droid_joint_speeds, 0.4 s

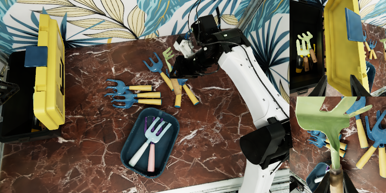R joints 8 123 123 -74 -26 9, 458 -160 174, 16 47 -87, 10 -88 -46, 22. L joints 13 99 119 -78 30 0, 401 315 324, 55 -38 -74, -5 -90 43, 37. Camera 145 1 757, 39 -6 -92, -16 -99 0

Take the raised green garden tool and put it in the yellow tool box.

[0.21, -0.16, -0.07, 0.16, -0.34, 0.45, 1.00, -0.23, -0.08, 0.16, -0.15, 0.24, -0.42, 0.59]
